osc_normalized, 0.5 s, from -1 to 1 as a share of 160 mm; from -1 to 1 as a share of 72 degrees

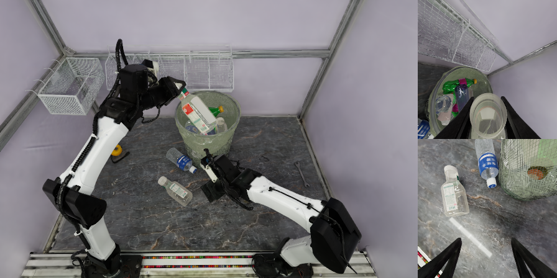R 257 -57 124, 40 37 -84, 64 -77 -3, 83. L 475 58 426, 75 -59 -29, -21 -63 74, 39. Camera -121 -40 885, 62 0 -78, -1 -100 0

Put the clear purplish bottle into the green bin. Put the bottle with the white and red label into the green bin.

[-0.109, 0.267, -0.202, 0.013, -0.025, 0.097, -0.81, 0.259, -0.280, -0.413, 0.062, -0.026, 0.026, 0.25]
